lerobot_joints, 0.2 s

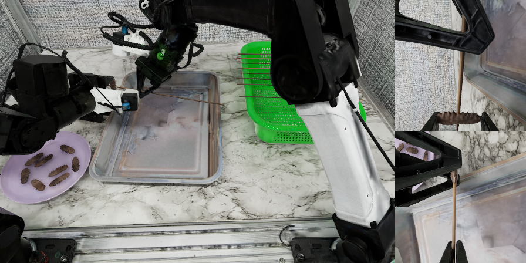R joints 41 130 118 -58 -32 -20, 332 102 129, -12 59 -80, 89 -28 -35, 2. L joints -21 73 22 30 -5 84, 348 182 131, 89 -27 -36, -37 4 -93, 41. Camera -124 -39 500, 66 2 -75, 0 -100 -2
{"right_j1.pos": 40.8, "right_j2.pos": 129.8, "right_j3.pos": 118.5, "right_j4.pos": -58.1, "right_j5.pos": -32.3, "right_j6.pos": -20.1, "right_grip.pos": 2, "left_j1.pos": -21.3, "left_j2.pos": 73.2, "left_j3.pos": 22.0, "left_j4.pos": 29.7, "left_j5.pos": -5.2, "left_j6.pos": 84.3, "left_grip.pos": 45}

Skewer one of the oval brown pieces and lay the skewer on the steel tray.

{"right_j1.pos": 40.8, "right_j2.pos": 129.8, "right_j3.pos": 118.5, "right_j4.pos": -58.1, "right_j5.pos": -32.4, "right_j6.pos": -20.1, "right_grip.pos": 0, "left_j1.pos": -23.1, "left_j2.pos": 73.8, "left_j3.pos": 22.4, "left_j4.pos": 29.8, "left_j5.pos": -7.4, "left_j6.pos": 83.0, "left_grip.pos": 43}
